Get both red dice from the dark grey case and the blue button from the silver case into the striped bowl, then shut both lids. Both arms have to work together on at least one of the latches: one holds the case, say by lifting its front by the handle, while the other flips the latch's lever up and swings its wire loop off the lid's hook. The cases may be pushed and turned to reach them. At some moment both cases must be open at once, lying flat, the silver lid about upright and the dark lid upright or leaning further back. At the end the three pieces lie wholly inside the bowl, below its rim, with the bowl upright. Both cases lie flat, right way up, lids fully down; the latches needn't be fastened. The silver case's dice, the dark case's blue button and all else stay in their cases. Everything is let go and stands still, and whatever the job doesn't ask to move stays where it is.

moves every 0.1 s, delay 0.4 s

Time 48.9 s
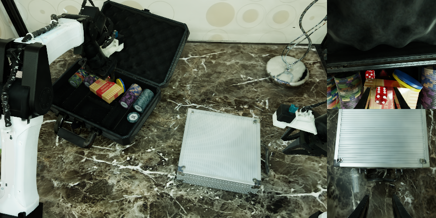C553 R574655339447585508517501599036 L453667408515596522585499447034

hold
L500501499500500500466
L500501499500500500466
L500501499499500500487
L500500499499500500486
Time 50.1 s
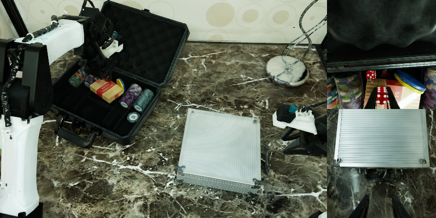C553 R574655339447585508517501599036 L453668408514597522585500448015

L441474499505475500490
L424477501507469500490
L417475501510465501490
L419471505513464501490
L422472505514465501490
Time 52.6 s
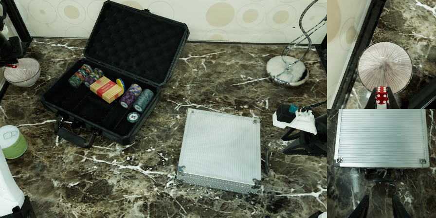C553 R575655339447585508517501599036 L382654410487593535594501533015

L500502498
L500502498
L500502498
L500502498
L501502498
L501502499
L501502499
L501502499
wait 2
L498511507501500500490
L495522515502501501490
L494531520
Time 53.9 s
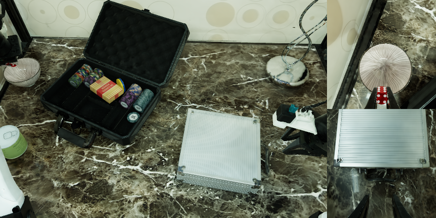C553 R575655339447585508517501599036 L382653410487593535594501533015

L493534522
L495521518503501501490
L495513517504501502490
L496507516506501502490
L496506515506501502490
L498509511504501502490
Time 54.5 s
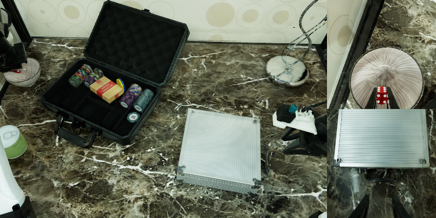C553 R575655339447585508517501599036 L381665413488594533594501533015

L499512506
L501515503
L501515501
L501514501500501500490
L502513501
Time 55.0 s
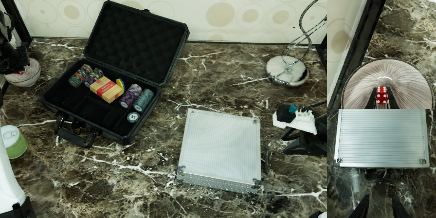C553 R575655339447585508517501599036 L379668416487592536594501533015

L501512501
L501509501
L501506502
L501504503
L501504502
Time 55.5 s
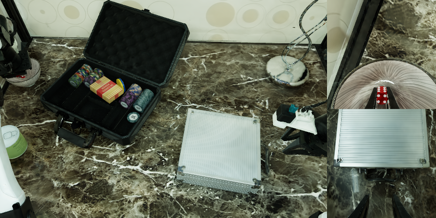C553 R575655339447585508517501599036 L380672416487593535594501533015

L501504502
L502505501
L501504501
L501502500
hold
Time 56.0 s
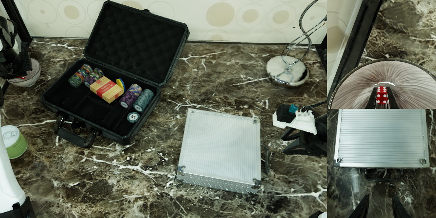C553 R575655339447585508517501599036 L380673416487592536594501533015

hold
hold
L501499500500500500515
L501499500500500500515
L500499500500500500512
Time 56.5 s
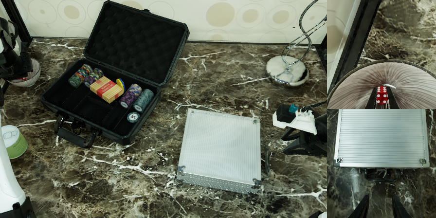C553 R575655339447585508517501599036 L380675416487592536595501532015

hold
hold
hold
L502488496498500499500
L503478493496500499500
L503459492496500498500
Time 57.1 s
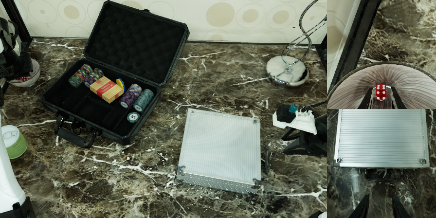C553 R575655339447585508517501599036 L380675416487592536595500532028

L502443493497500499500
L503432497499502500479
L505429497500504501479
L514447500501514506490
L522471502501524509500
L532492497498531511500
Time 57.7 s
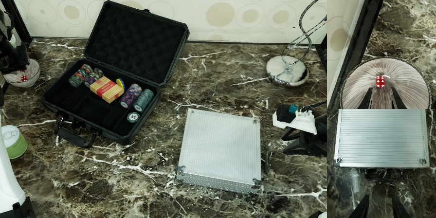C553 R575655339447585508517501599036 L380665416488593534595500532022

L536490499500536512500
L534477503504537514500
L531468507507538515500
L530467508508538515500
L530471507507538514500
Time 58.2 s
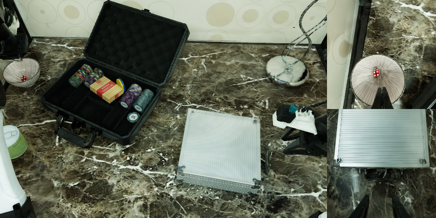C553 R575655339447585508517501599036 L386656416490594534599507510003

L531476505505539513500
L532478504505539513500
L532478503504539513500
L533477502505539513500
L534476503505539513500
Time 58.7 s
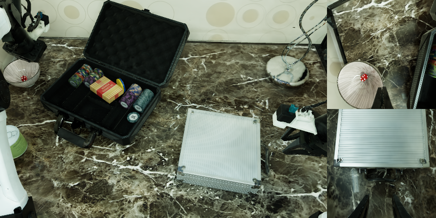C553 R575655339447585508517501599036 L399654415494593537591520464003

L534477501505539512500
L533477501504539512500
L533478500504539512500
L533478499503538512500
L534479498503538512500
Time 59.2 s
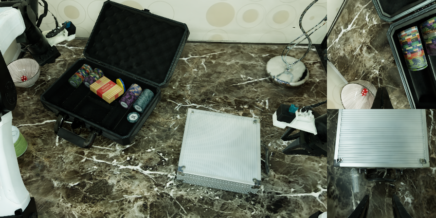C553 R575655339447585508517501599036 L411655415500593538561530426003

L535478498502539511500
L534477499503539511500
L533478501503539511500
L533485500502538511500
L536497502502534510500
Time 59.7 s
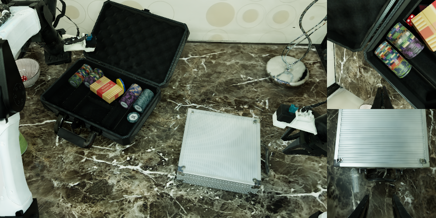C553 R575655339447585508517501599036 L424655415505593536515535408003

L539510504502529509500
L541527504501519506500
L540538505501511504500
L531539500499505502500
L522534499498501501500
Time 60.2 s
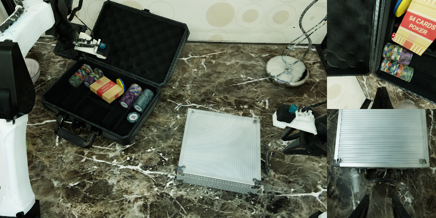C553 R575655339447585508517501599036 L437650416509592537468538413003

L510518501
L502506503
L498500503501497500500
L498500501
L498501499
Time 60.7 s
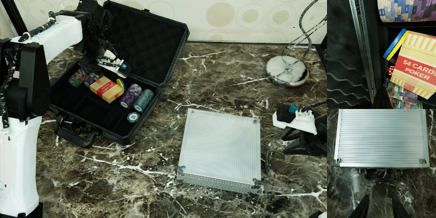C553 R575655339447585508517501599036 L452663414511594533452534419003

L498501499
L499501499
hold
hold
L498507501
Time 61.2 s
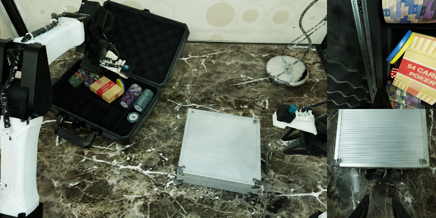C553 R575655339447585508517501599036 L452664415510593535453535419003

L498513504501500500500
L498519504
L499522504
L500520505
L501517506
L500510505501500500500
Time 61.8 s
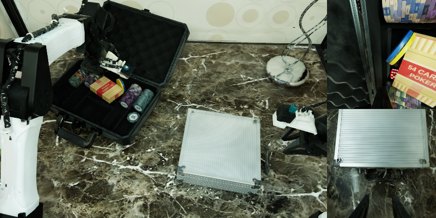C553 R575655339447585508517501599036 L452665415510593535454536419003

L500506503
L498499499
L496495495
L494496490
L492497487501500499500
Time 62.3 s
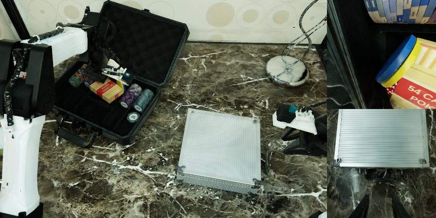C553 R575655339448585508517501599036 L452673415510593534454535418003

L491499485
L491502484
L493498487
L493492490503502500500
L494492491
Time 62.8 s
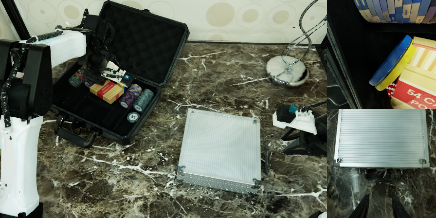C553 R575655339448585508517501599036 L451674413510593536455536419003

L494492491500502501500
L496489494501502500500
L497485496503502499500
L497482497504502498500
L497479497505502498500
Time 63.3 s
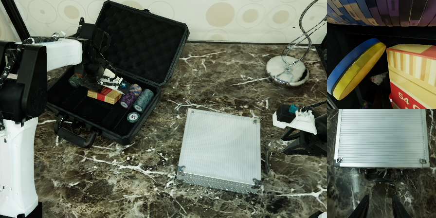C553 R575655339448585508517501599036 L449677410511592537456537419002

L498481497504502498500
L498483497503502499500
L501485502504503498531
L504486506506503498531
L503488506506503498517
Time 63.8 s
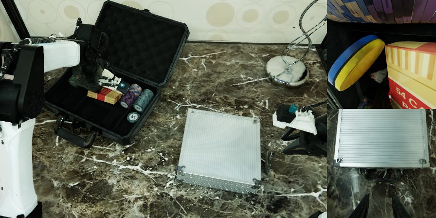C553 R575655339448585508517501599036 L448676409512591539456540419002

L501493503504502499500
L501494502503502499500
L501496503504502499500
L502498504504502499500
L502499505504502498500
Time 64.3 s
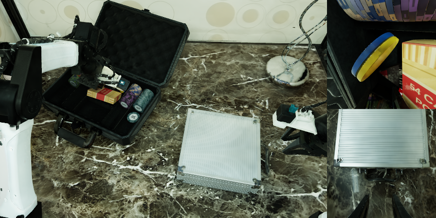C553 R575655339448585508517501599036 L450673412515588544457546422032

L501498504503502499500
L500498503503502500500
L500498502
L500498502
L499498501
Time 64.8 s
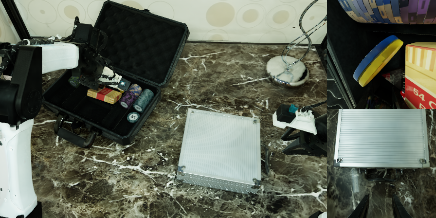C553 R575655339448585508517501599036 L451674413517587546457549424033

L499498501
L499498501
L499498500
L498498500
L498498500
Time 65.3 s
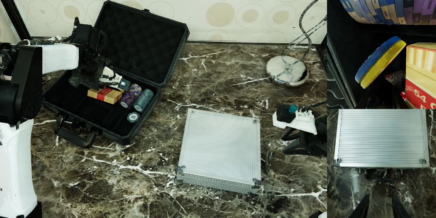C553 R575655339448585508517501599036 L451674413518586547458550425033

L498498500
L498498500
L498498500
L498498500
L498498500
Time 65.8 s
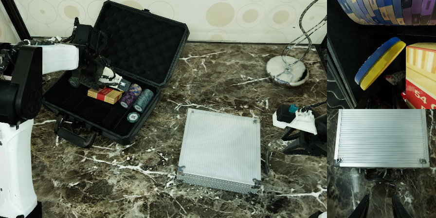C553 R575655339448585508517501599036 L451674413519586548456551426033

L498498500
L498498500
L498498500
L499498500
L499498500
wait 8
L501501502
L502503505
L502503505
L502503504
L502503505500500500492
L502503505500500500492
L503502505501500499495
L503502506
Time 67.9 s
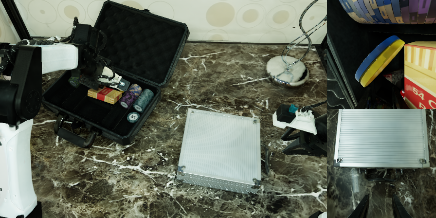C553 R575655339448585508517501599036 L451674413519586547456551426033

L503502506
L503502506
L506502506
L508502504
L510502501
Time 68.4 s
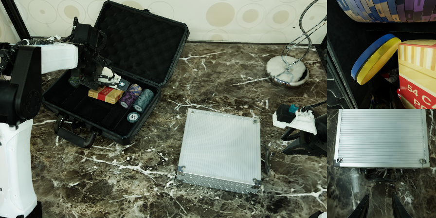C553 R575655339448585508517501599036 L450674413518587547456550425025

L512502499
L514502497
L514502495
L514503495
L515503493
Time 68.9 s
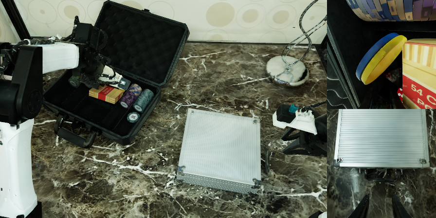C553 R575655339448585508517501599036 L451673414518586548456551426025

L514503491
L514504491
L514503491
L513503492
L512503492
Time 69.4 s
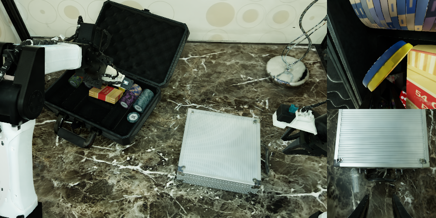C553 R575655339448585508517501599036 L453673414517585549457551426025

L512502492
L512503492
L510501493
L505499496
L505499496
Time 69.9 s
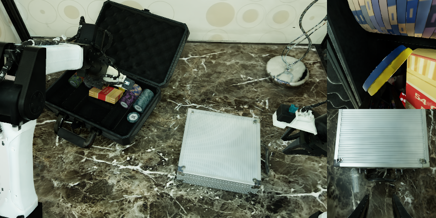C553 R575655339448585508517501599036 L453673414516586549457551425025

L504499496
L504499496
L503499496
L500499498
L499500499
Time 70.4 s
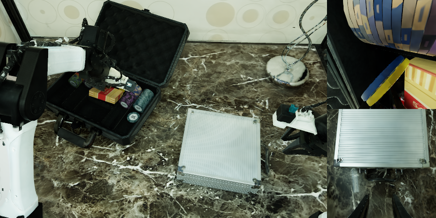C553 R575655339448585508517501599036 L455674413517585549457551425025

L498499499
L497499499
L497499499
L497499500
L497499500
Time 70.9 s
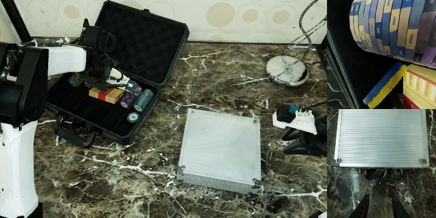C553 R575655339448585508517501599036 L457674412519585548457552426025

L498499501
L498499501
hold
hold
L497498499500500501509
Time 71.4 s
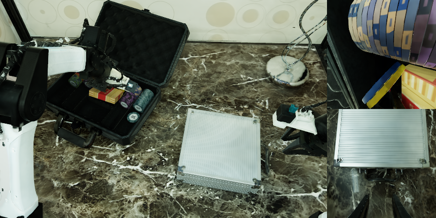C553 R575655339448585508517501599036 L457674412519586548457551425025

L495497497500500501509
L492495492497500502506
L490494489495500503500
L488489486491498504500
L486483485487496505500
L487482491486483500494
L489485495487469495494
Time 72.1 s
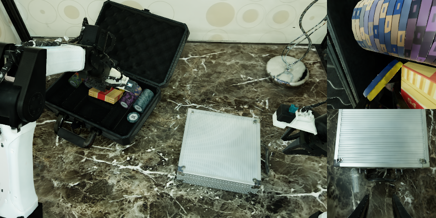C553 R575655339448585508517501599036 L456673411519586547457550425034

L492493496486455489500
L494501496485447485500
L496506496484442483500
L497513496483439482500
L498516495482438481500
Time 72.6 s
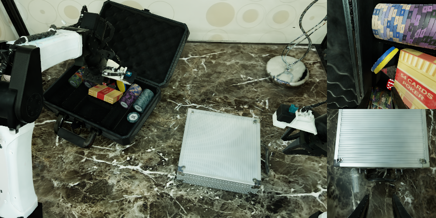C553 R575655339448585508517501599036 L454665408513592538470540413029

L499515496482438481500
L500512498484442482500
L502510500486446483500
L502511501489456486500
L501511503492464488500
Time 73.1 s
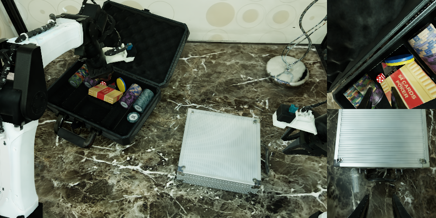C553 R575655339448585508517501599036 L453662406509595529540523411029

L499513503494477492500
L499513505496486496500
L498512506497492498500
L498512507498496499500
L498512506499497499500
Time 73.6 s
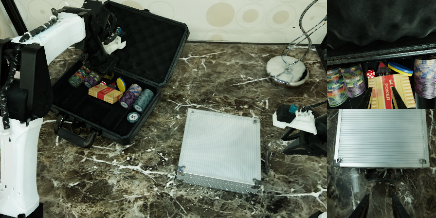C553 R575655339448585508517501599036 L454661405510597522583504445029

L498512506
L498511506
L499506506
L500501505
L501497504
